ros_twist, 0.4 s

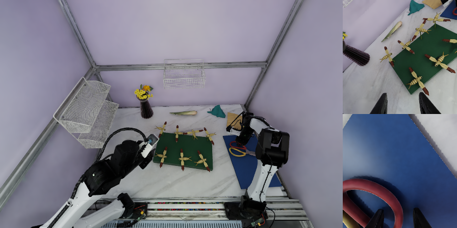R 380 -389 20, 0 1 -100, 76 -65 -1, 33. L 205 165 309, 74 -39 -55, -62 -71 -33, 40. Camera -103 47 884, 66 3 -75, 0 -100 -3

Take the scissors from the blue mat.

right_twist: {linear: {x: 0.001, y: 0.003, z: 0.004}, angular: {x: 0.01, y: 0.00, z: 0.00}}
right_gripper: {position: 0.028}
left_twist: {linear: {x: 0.000, y: 0.000, z: 0.000}, angular: {x: 0.00, y: 0.00, z: 0.00}}
left_gripper: {position: 0.039}
